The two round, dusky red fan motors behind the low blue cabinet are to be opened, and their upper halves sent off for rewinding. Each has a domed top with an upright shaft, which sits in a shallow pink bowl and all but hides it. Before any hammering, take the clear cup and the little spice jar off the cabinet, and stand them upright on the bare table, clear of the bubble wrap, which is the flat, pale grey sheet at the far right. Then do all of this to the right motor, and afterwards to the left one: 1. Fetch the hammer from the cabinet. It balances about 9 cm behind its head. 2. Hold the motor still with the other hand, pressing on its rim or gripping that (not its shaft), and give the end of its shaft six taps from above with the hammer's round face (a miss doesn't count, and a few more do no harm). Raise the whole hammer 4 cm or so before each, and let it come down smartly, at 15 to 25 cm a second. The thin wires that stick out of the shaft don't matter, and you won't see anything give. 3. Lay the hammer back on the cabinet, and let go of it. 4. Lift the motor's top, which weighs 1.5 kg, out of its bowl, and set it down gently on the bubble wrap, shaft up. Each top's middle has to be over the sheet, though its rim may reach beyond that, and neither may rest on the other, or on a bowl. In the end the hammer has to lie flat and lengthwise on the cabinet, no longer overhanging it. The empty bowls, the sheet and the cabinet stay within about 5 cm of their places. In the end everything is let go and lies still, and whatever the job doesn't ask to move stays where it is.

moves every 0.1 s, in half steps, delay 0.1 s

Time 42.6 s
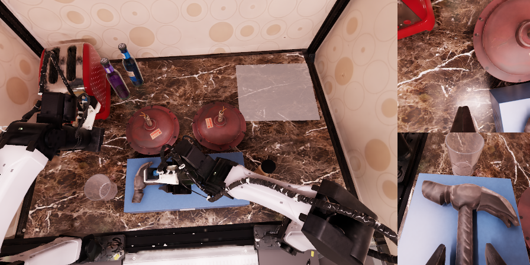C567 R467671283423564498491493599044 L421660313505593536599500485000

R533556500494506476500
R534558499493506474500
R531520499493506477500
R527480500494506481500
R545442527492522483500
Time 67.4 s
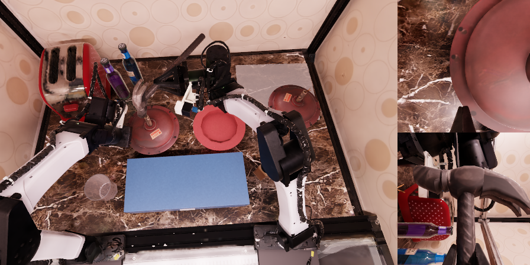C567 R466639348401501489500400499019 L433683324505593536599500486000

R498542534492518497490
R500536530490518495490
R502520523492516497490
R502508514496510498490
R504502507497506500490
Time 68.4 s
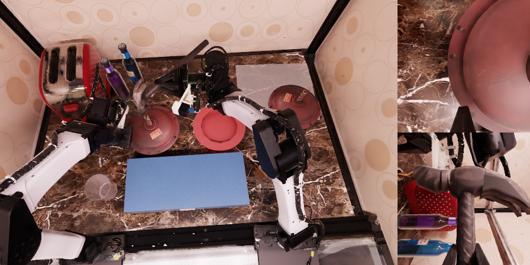C567 R465646352400502497498400504019 L433683324505593536599500486000

R506420486523498511490 L507510505
R513348478544498522490 L515522508
R509400484533498516490 L513530502497500500500
R506460489518498508490 L505530493494500500500
R503516492503498500490 L495528486493500501500
R500566497488498492490 L495526483490500501500
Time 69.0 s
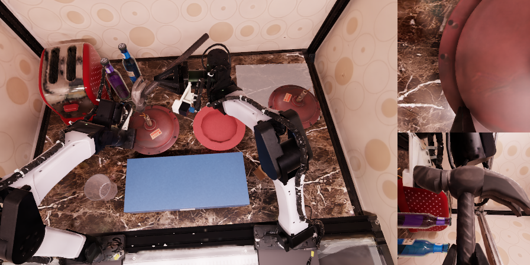C567 R466641351400498497502400496019 L435688323504594533599501486000

R500600497479500489490 L494532478489500502500
R499622499475500487490 L494538473486500502500
R500638497471500486490 L494538473486500502500
R502642496470500484490 L494538473486500502500
R501506499501500499490 L494538473486500502500
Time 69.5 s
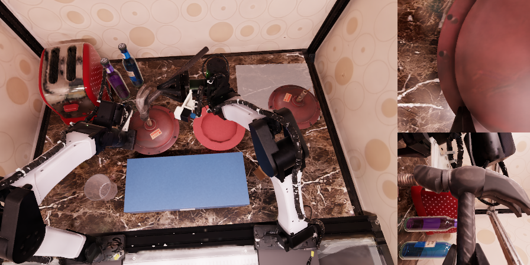C567 R466651350400501496499400504019 L435688323504594533599501486000

R500386500526502509490 L493538471484500503500
R503360497532502512490 L493538471483500502500
R505334493537502515490 L493538471483500502500
R504382496528502510490 L493538471483500502500
R501448499514500504490 L493538471484500503500
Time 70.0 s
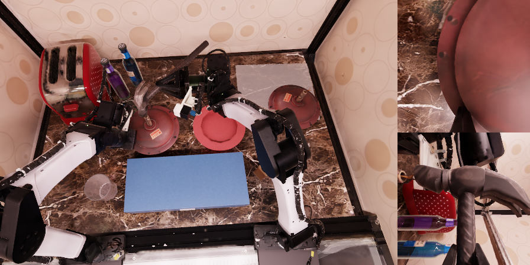C567 R466641351400498496502400496019 L435688324504594534599501486000

R500520503497500497490 L493538471484500503500
R497574505484500491490 L493538471484500503500
R497610505477502486490 L493538471483500502500
R498642504470502484490 L493538471483500502500
R500654500467502481490 L493536471483500502500
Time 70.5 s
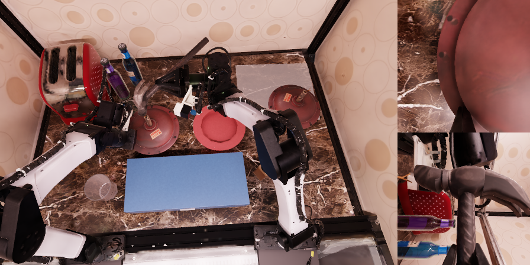C567 R466648350400500495499400501019 L435688324504594534599501486000

R503648497468502483490 L493538471484500503500
R501504499503502497490 L493538471484500503500
R501384501528502510490 L493538471483500502500
R501358499532502512490 L493538471483500502500
R504332496537502515490 L493536471483500502500
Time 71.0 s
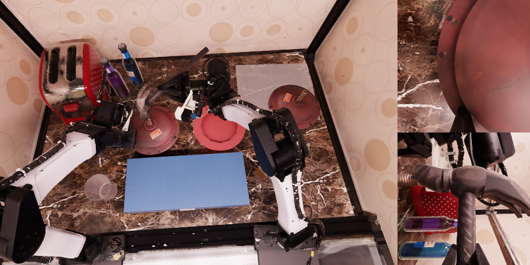C567 R466650351400500496499400503019 L435688324504594534599501486000

R504382496528502510490 L493538471484500503500
R501448499512502505490 L493538471484500503500
R500522503496500496490 L493538471483500502500
R497574505484502491490 L493538471483500502500
R498610504477502486490 L493538471483500502500
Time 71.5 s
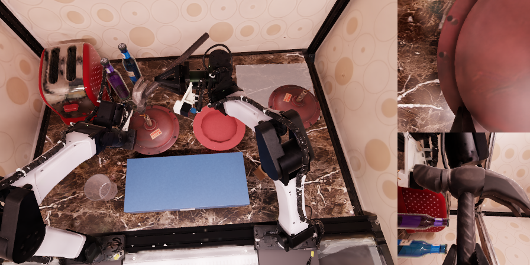C567 R466640350400497496503400495019 L435688324504594534599501486000

R498642504468502483490 L493538471484500503500
R500656503467502481490 L493536471484500503500
R501650499467502481490 L493538471484500503500
R501506499502502496490 L493538471483500502500
R499386501526502509490 L493538471483500502500
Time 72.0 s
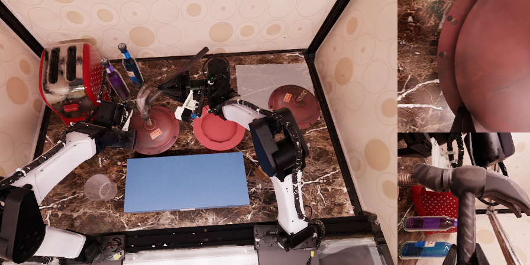C567 R467651350400500496499400504019 L435688324504594534599501486000

R501360499532500512490 L495538470483500502500
R503334495537500515490 L493538471484500503500
R503384495526500511490 L493538471484500503500
R502448496512502505490 L493538471483500502500
R500520500497502497490 L493538471483500502500
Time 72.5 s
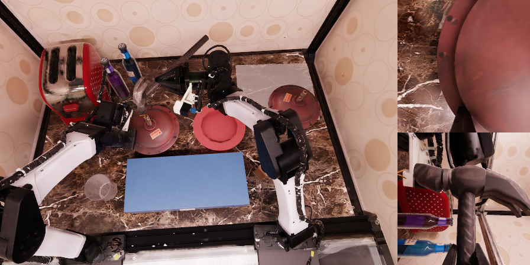C567 R466640351400497496503400495019 L435688324504594534599501486000

R497572503485502489490 L493538471483500502500
R497606503477502486490 L493536471484500503500
R497632503473502484490 L493536471484500503500
R499650501467502481490 L493538471483500502500
R500652497467502481490 L493538471483500502500
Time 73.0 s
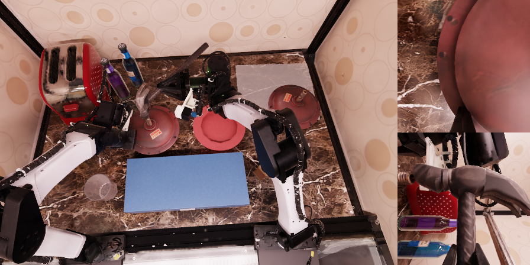C567 R467651351400501496499400505019 L435688324504594534599501486000

R499516499499502496490 L493536471483500502500
R499408501522500507490 L493536471484500503500
R499412501519500507490 L493538471484500503500
R499414501519500507490 L493538471484500503500
R499422499518502505490 L493538471483500502500
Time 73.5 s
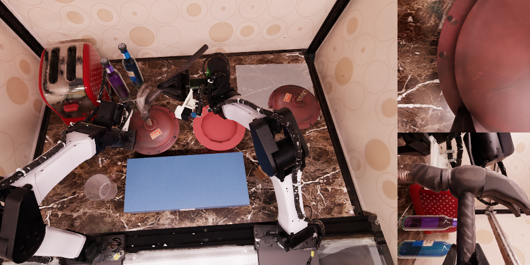C567 R466649351400500496500400502019 L435688324504594534599501486000

R500430497515502505490 L493538471483500502500
R500430497515502505490 L493536471483500502500
R500430497515500505490 L493538471484500503500
R500434497514500506490 L493536471484500503500
R499448499512500505490 L493538471483500502500
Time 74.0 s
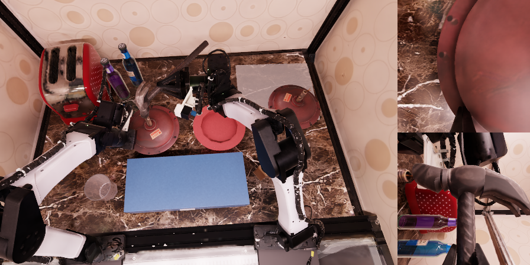C567 R467644351400499496501400498019 L435688324504594534599501486000

R499476499505500503490 L493538471483500502500
R497504500 L493538471483500502500
R497524503 L493538471484500503500
R497528503495500497490 L493536471484500503500
R497526503495500497490 L493538471483500502500
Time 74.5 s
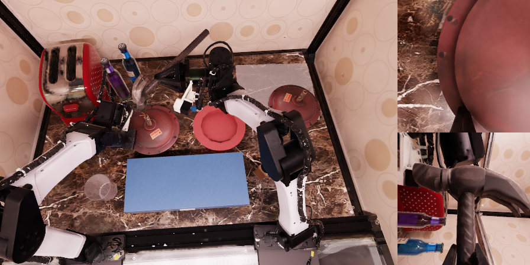C567 R467637351400497496503400492019 L435688324504594534599501486000

R497472500505500503490 L493538471483500502500
R497418497518500508490 L493536471483500502500
R496468504507500505490 L493536471484500503500
R494526508495500497490 L493538471484500503500
R495584507482502492490 L493538471483500502500
R494624508472502487490 L493538471483500502500
R495658507466500482490 L493538471483500502500
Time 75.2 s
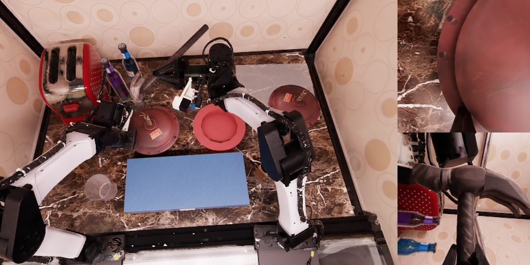C567 R466636351400497496504400491019 L435688324504594534599501486000

R495678507461502481490 L493538471484500503500
R499682501460502479490 L493538471484500503500
R502672493461502481490 L493538471483500502500
R500512494499500499490 L493538471483500502500
R500388494526498511490 L493538471483500502500
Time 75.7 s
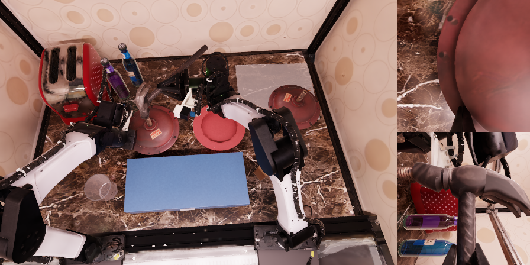C567 R466651352400501497499400504019 L435688324504594534599501486000

R502362493530498513490 L493536471484500503500
R503336489536498516490 L493536471484500503500
R503394489523498511490 L493538471483500502500
R502472490508498503490 L493538471483500502500
R499554496490498495490 L493538471483500502500
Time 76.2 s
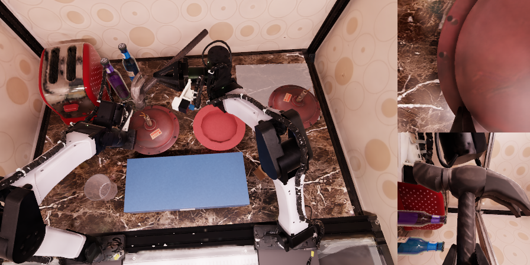C567 R466635352400496497504401491019 L435688324504594534599501486000

R496610501475498487490 L493538471484500503500
R497646503468500483490 L493536471484500503500
R497670503464500481490 L493538471483500502500
R500682497460500479490 L493538471483500502500
R502680493460500479490 L493538471483500502500
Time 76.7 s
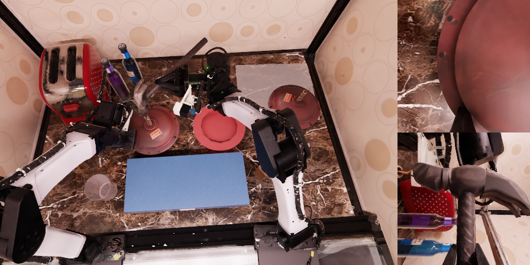C567 R466651352400502497498400502019 L435688324504594534599501486000

R502512493496500498490 L493538471484500503500
R500388494526498511490 L493536471484500503500
R502360490532498515490 L493538471483500502500
R505334488539498516490 L493538471483500502500
R505390488526498511490 L493538471483500502500
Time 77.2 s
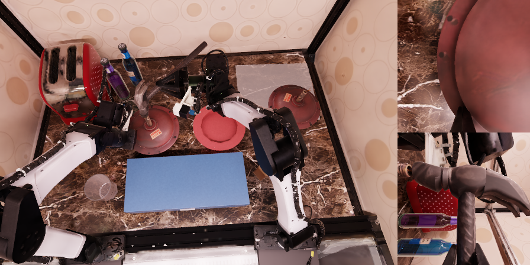C567 R466644353400499498501400498019 L435688324504594534599501486000

R502468493508498503490 L493538471484500503500
R497552497489498494490 L493538471484500503500
R496612504475498487490 L493538471483500502500
R496648504468500483490 L493538471483500502500
R497678503461500481490 L493538471483500502500
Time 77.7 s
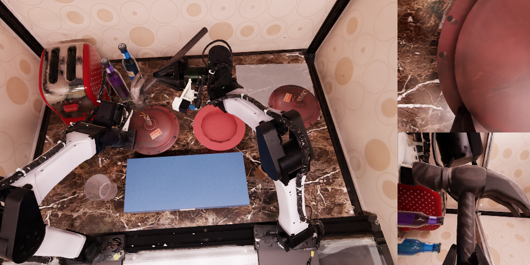C567 R466639352400498496503400494019 L435688324504594534599501486000

R500688497459500478490 L493536471484500503500
R502680493460500479490 L493538471484500503500
R502510493496500498490 L493538471483500502500
R500386494526498511490 L493538471483500502500
R502360490532498515490 L493536471483500502500
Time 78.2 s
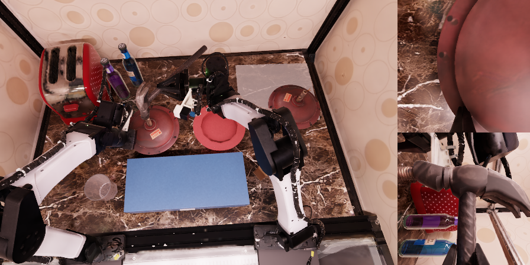C567 R466651352400502497498400504019 L435688324504594534599501486000

R505334488539498516490 L493538471484500503500
R505390488526498511490 L493538471484500503500
R500468492508498503490 L493538471483500502500
R497552497490498495490 L493538471483500502500
R497610503475498487490 L495538470483500502500
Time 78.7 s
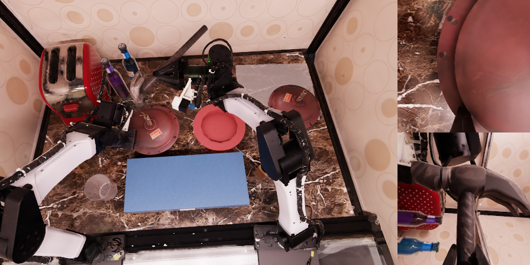C567 R466635352400496496504401491018 L435688324504594534599501486000

R497648503468500483490 L493538471484500503500
R497674503461500481490 L493538471484500503500
R499686499460500479490 L493536471483500502500
R502680493460500479490 L493536471483500502500
R502524496495500497490 L493538471483500502500
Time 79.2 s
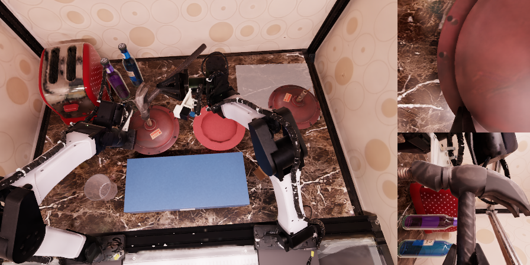C567 R466651352400501497498400504019 L435688324504594534599501486000

R500410497521498508490 L493538471484500503500
R500412497521498508490 L493536471484500503500
R500418497519498507490 L493538471483500502500
R502430493517498507490 L493538471483500502500
R503448492512498505490 L493538471483500502500
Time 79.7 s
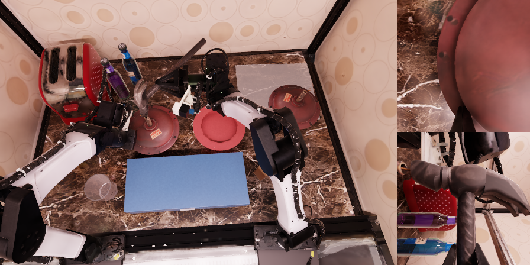C567 R465645353400500497500400498018 L435688324504594534599501486000

R503462492508498503490 L493538471484500503500
R502466493505498503490 L493536471484500503500
R502466493505498503490 L493538471483500502500
R502470493505498503490 L493538471483500502500
R502478496 L493538471483500502500
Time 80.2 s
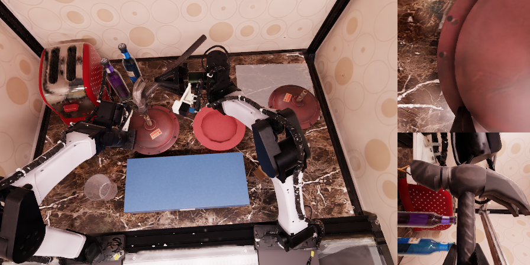C567 R466643353400499497501400497018 L435688324504594534599501486000

R500490497 L493538471484500503500
L493538471484500503500
R500510503 L493536471483500502500
R500510503 L493538471483500502500
R500510503 L493538471483500502500
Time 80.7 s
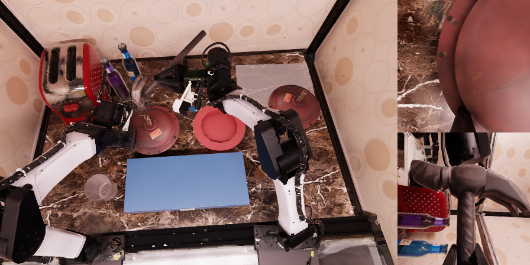C567 R466639352400498495502400494018 L435688324504594534599501486000

R499498487488506495490 L495512486493500501500
R500488470478510490490 L500488500503500497500
R502486448464516484490 L493444495
R503488431454520479490 L486402491504500499500
R503506425450522477490 L464374468
R504534429445522474490 L442364450507500499500
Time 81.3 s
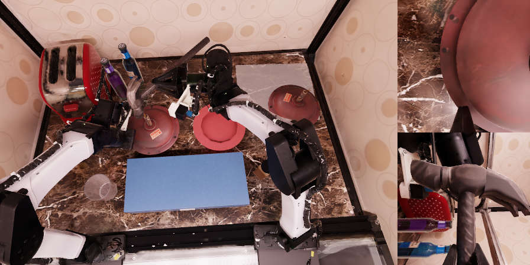C567 R466633341400505504496401510018 L434680323505594535599501486000

R505564434441524473490 L426392429
R508584440436524471490 L429420421494504500500
R511592440435526469490 L449444433493508498500
R509584435438524470490 L462452443493508498500
R510572433442524474490 L476460458496508498500
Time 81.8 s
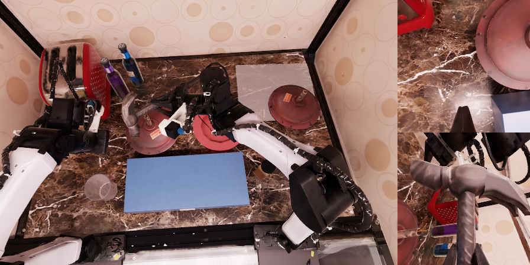C567 R467641327404525514483411543018 L420664312503593536599501489000

R508560428445522477490 L482462468500508497500
R508558425446520479490 L490470480502508496500
R508558425446520479490 L495474488502506496500
R508564425445520477490 L500478494503506497500
R508568425442522477490 L501478499503506497500
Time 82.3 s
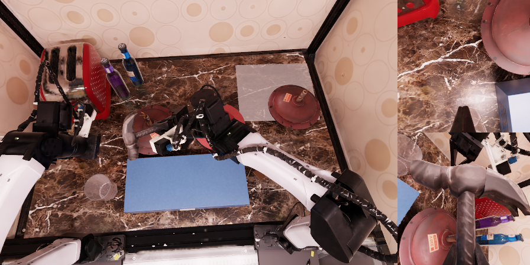C567 R468647312411543517480431570018 L418662308503594534599501488000

R508572425442522477490 L501478499504504496500
R510572424442522477490 L501478499504504496500
R510572421442522477490 L500482500
R510570421442522477490 L500488500
R510574421440522475490 L500494500
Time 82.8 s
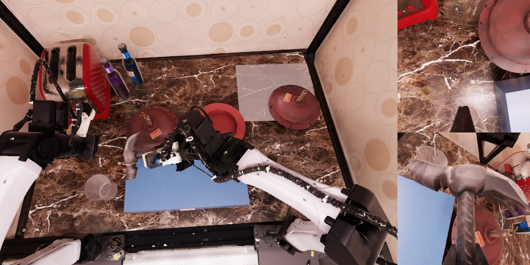C567 R468655297421560513483459589018 L418660308505593535599500486000

R510578418439522477490
R511590426445520477490
R514600431449520479490
R513602454461514484490
R510600472474508489490
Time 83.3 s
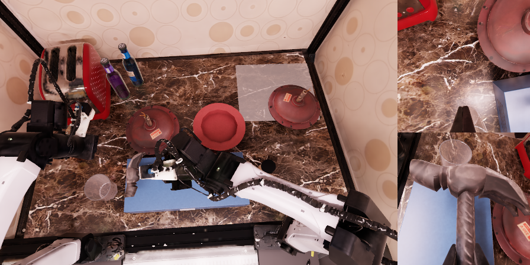C567 R470665284430571504492486599018 L418660308506593535599500485000

R502588487483504493490
R495578494490500498490
R489568497492498500490
R489566494492496500490
R493560493490496498490
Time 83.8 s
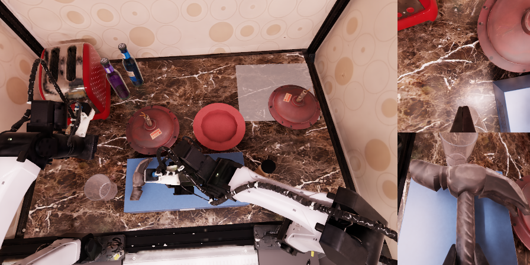C567 R471672284431572505496489599018 L418660308506593535599500485000

R495556491490496498490
R498554489490494495490
R498552489490494495490
R498554489489494494490
R498554489489494494490
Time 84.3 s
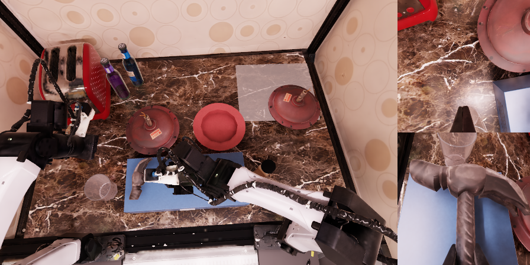C567 R470673284430571505496489599018 L418660308506593535599500485000

R501548486489494494490
R504534486492494497490
R502512490494496500490
R498502491494496503490
R498500491
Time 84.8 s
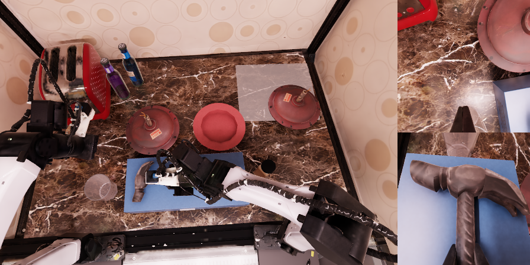C567 R471679283432574502494492600018 L418660308506593535599500485000

R497502494
hold
hold
hold
hold
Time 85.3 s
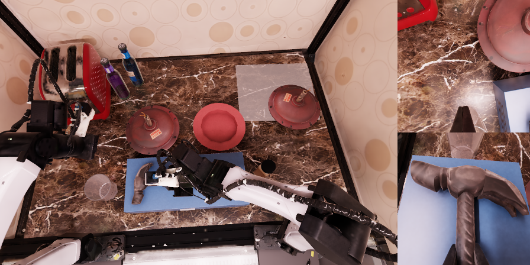C567 R470679282432573500493494600018 L418660308506593535599500485000

hold
R500500500500500500527
R500500500500500500527
R504502502500502497522
R530534495495506480500
R543554491492508470500
R544558490492506470500
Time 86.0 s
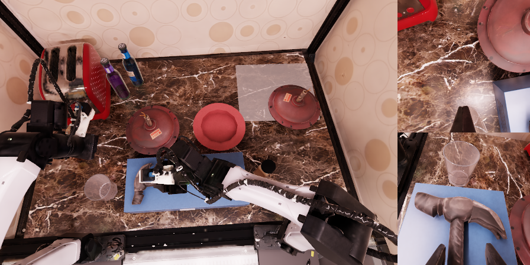C567 R464671284422563501492488599044 L418660308506593535599500485000

R544526490490506471500
R540490488489504472500
R527452516487518479500
R516426548487532485500
R516452575484546485500
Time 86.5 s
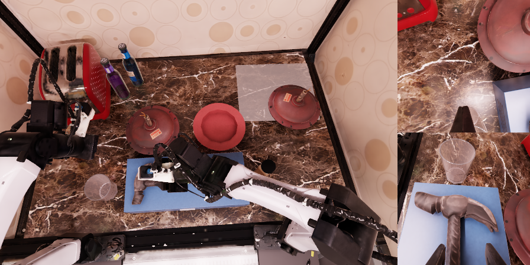C567 R464662287424565506498489599044 L418660308506593535599500485000

R520492589480554483500
R517526594477558480500
R510548601474560480500
R500554608476562482500
R496550613478562485500
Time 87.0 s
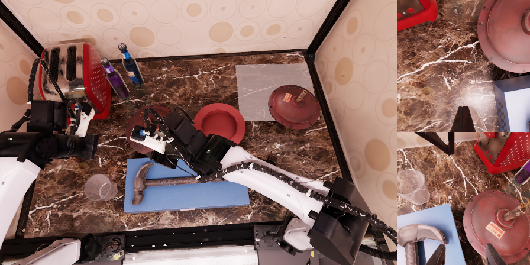C567 R461655308429565527532495595044 L418660308506593535599500485000

R497548605480558486500
R500548594480554486500
R507550568481542485500
R511552549483534483500
R518554524484522482500
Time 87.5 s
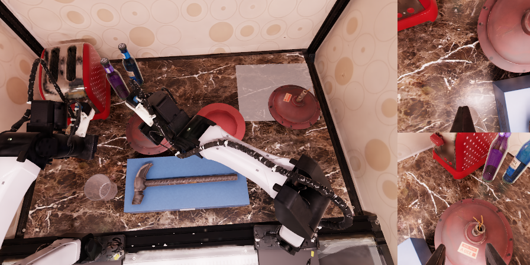C567 R456655327437565543557501582044 L418660308506593535599500485000

R522552507487514482500
R524552500487508482500
R521550497488506481500
R521550497488504481500
R520550495490504482500
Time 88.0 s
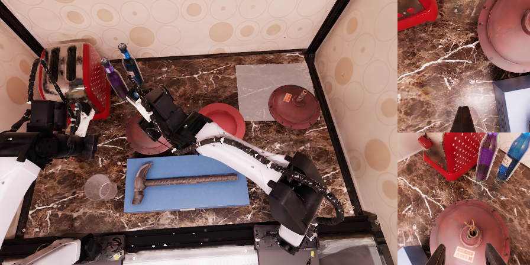C567 R456656329440566545561502579044 L418660308506593535599500485000

R519546494490502485500
R516534494492502488500
R512522495495500491500
R506512495
R501506499
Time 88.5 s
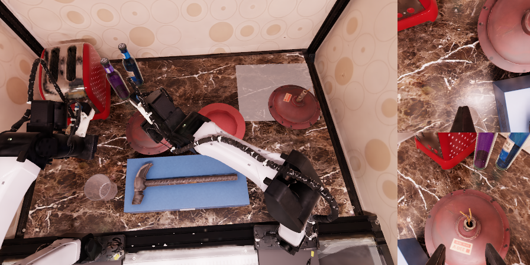C567 R459661328445572543563501578044 L418660308506593535599500485000

hold
hold
hold
R497496500
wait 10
R491518511
R485534522500502503500
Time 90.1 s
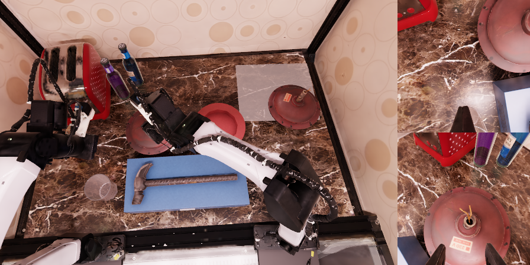C567 R459662328446572543562501578044 L418660308505593535599500485000

R481544527
R487534522
R486520520
R482506519
R479506519
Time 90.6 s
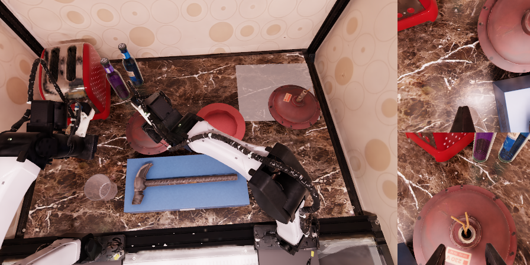C567 R456669332447573543563501578044 L418660308505593535599500485000

R484512515
R487516512
R488514511
R488512511
R488510511
